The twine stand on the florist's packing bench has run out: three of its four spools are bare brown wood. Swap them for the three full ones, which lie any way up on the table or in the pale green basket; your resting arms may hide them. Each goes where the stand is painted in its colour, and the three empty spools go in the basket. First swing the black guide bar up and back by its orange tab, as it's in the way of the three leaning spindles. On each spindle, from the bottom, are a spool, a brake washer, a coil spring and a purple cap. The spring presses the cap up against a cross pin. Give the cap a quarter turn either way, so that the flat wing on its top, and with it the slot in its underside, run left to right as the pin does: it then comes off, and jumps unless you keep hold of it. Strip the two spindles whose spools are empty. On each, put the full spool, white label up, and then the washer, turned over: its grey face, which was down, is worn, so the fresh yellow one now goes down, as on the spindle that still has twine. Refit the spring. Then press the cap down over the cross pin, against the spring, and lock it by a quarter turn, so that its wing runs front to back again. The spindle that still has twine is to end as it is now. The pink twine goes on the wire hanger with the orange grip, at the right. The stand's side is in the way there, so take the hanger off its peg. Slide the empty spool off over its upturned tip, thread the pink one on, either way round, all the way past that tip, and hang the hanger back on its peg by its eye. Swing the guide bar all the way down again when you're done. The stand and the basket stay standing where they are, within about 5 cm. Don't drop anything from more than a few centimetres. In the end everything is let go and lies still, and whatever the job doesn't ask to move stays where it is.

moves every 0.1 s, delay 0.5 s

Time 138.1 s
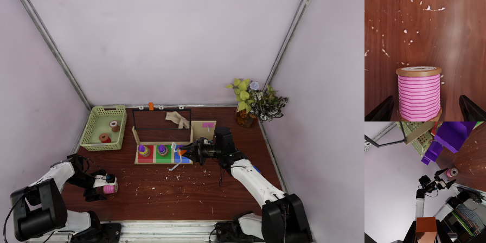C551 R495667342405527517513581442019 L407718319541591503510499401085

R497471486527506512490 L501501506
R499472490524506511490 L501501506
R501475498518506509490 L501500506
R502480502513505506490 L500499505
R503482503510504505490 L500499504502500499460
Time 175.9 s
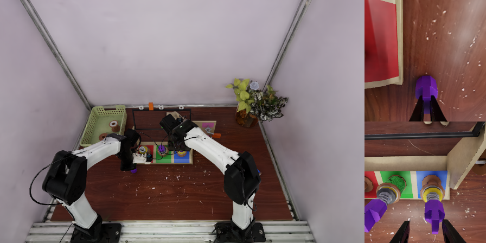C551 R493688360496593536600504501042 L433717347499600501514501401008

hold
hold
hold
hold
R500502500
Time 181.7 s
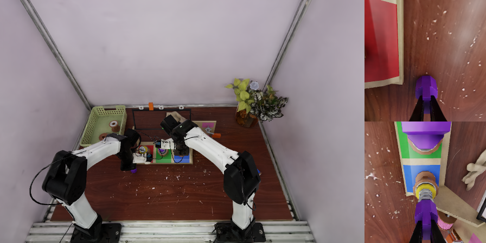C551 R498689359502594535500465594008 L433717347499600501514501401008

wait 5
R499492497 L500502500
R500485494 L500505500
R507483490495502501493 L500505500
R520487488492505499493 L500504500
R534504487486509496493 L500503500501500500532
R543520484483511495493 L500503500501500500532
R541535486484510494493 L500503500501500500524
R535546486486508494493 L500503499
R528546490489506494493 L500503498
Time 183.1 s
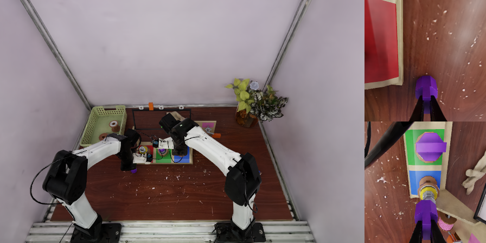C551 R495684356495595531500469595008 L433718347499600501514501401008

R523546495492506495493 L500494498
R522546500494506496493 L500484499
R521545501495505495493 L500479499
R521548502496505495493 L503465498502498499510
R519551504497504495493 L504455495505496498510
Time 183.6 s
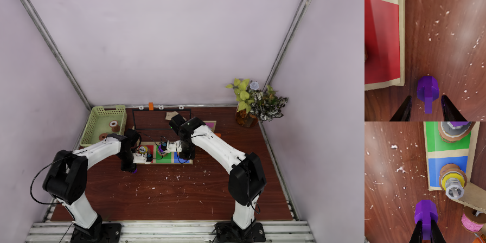C551 R504691348496599511508489599008 L433718347499600502514502401039

R517551505498503494493 L505454492507492498506
R516547506499503493493 L504460489508489498500
R514535507500502493493 L506468489508487498500
R515525506500502493493 L506474491509485497500
R516519505500502493493 L511474500510482497500
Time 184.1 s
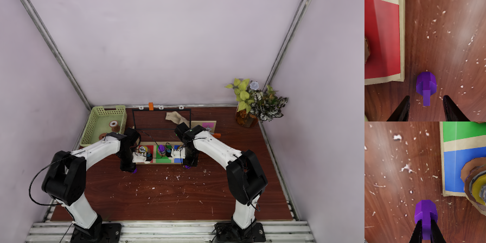C551 R507705345494600502512498599008 L432714347499600502515502401046

R518518502499502492493 L515473509512480496500
R519518501498502491493 L521472522513480496500
R520519500497502491493 L524469533514480496500
R519516500498502491493 L522471535513482496500
R515511500499501493493 L520483534511484497500
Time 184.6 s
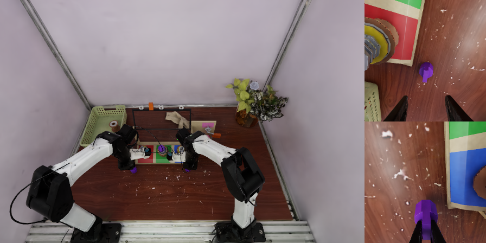C551 R506713346492600502513499599008 L435701345501599514527513405048

R509503501501500496493 L516491530509486497500
R504500502 L513494525507489498500
R502500501 L509499522507492498500
L506502519506495498500
L504505516505497498500
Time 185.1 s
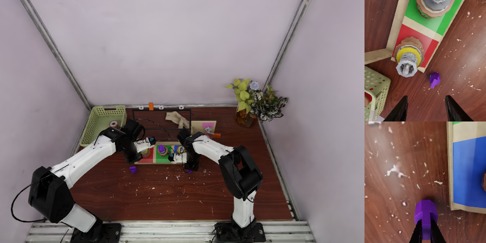C551 R510717346497600500515501599008 L443692353501596527546524414048

L503507514504497498500
L503508511503498499500
L502508509502498499500
L501508509
L501509509
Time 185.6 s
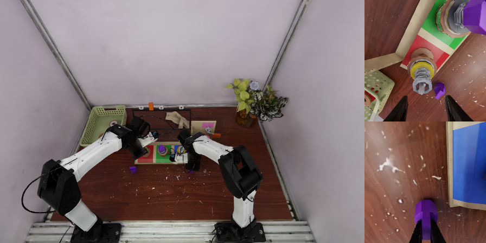C551 R511718346500600501515499599008 L446693359499595532554527421048

L501509509
L501506507
L501503506
L501500505
L500500505
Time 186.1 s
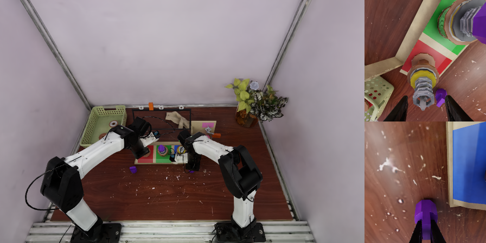C551 R511718346500600501515499599008 L447696361499595533555528421048

L500500504
L500500504
L500500503
L500500503
hold
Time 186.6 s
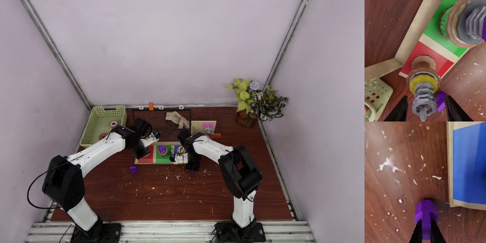C551 R511718346500600501515499599008 L447698362499594533555528421048

hold
hold
hold
hold
L500502501
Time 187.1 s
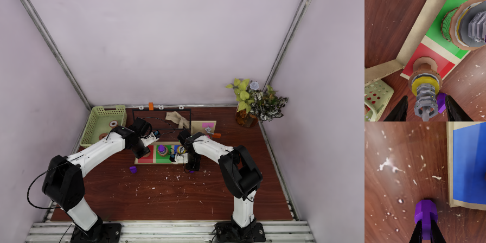C551 R511718346500600501515499599008 L447698363500594534556528422048

L500504502
L500504502
L500503501
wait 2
L500501499500501500460
L500501499500501501460
L500500499500501500469
L500499499500501500476
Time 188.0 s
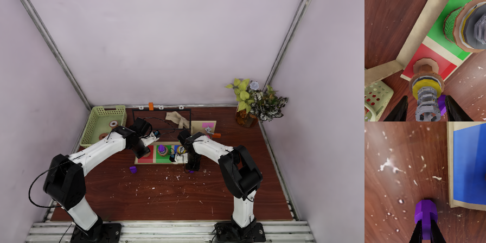C551 R511718346499600501515499599008 L447699364499594534556529423048

L500500499500501500476
L500499499500500500476
L500497499
L500495499
L500493498
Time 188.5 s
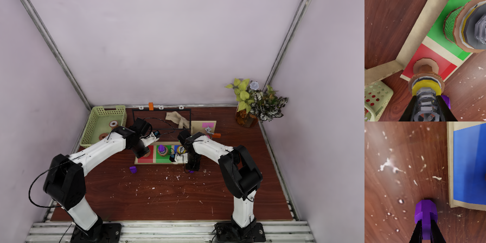C551 R511718346499600501515499599008 L447700364499594534556529423024

L500491497
L500490497
L501490498
L501490499
L501490499
L501490499
L501490499
L501492499
L500493500
L500494500
L500495501
L501497501
L501499501
hold
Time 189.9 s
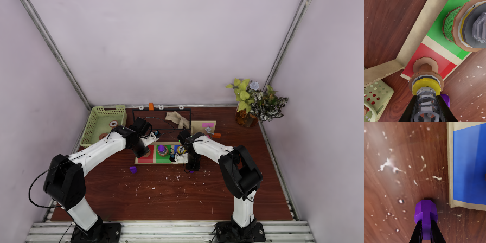C551 R511718346499600501515499599008 L447699364499594534556528422024

hold
L500499500500500499490
L501497498499500498490
L501497498499496496490
L501497497499492495490
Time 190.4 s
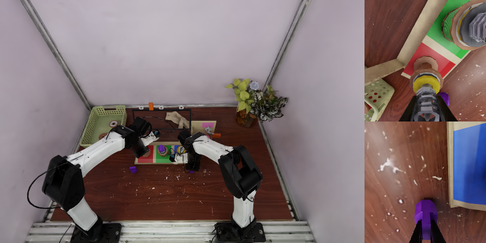C551 R511718346499600501515499599008 L447698363499594534556529422024

L502497498499487493490
L502498499499483492490
L502498499499482492490
L502498500499482491490
L503498500499484492490
L503498500499485492490
L503498500499490494490
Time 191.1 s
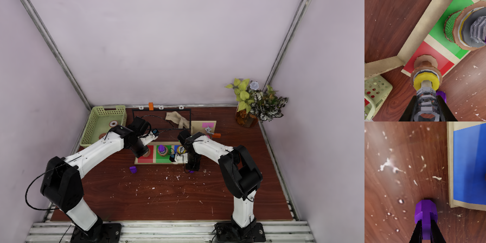C551 R511718346499600501515499599008 L447696363499594534563527427024

L502498500500494496490
L502498500500497497490
L502499500
L502500500
L502501500
